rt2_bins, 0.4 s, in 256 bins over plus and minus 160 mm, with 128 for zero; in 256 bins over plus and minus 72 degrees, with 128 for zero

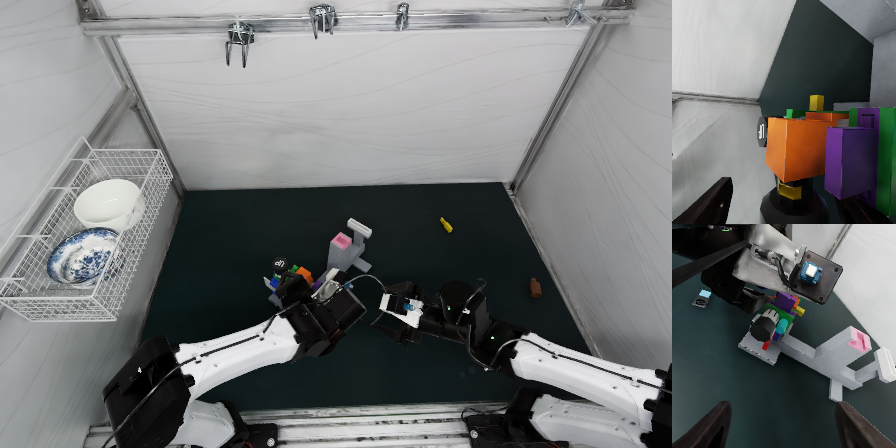R 220 -30 169, 46 80 -37, 87 -33 37, 75. L 278 165 169, 85 35 -40, -26 -39 -89, 76. Camera -129 82 875, 64 -2 -77, -4 -100 -1

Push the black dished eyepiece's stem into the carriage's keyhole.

0 128 128 128 128 128 128 40 119 118 134 128 128 128 36
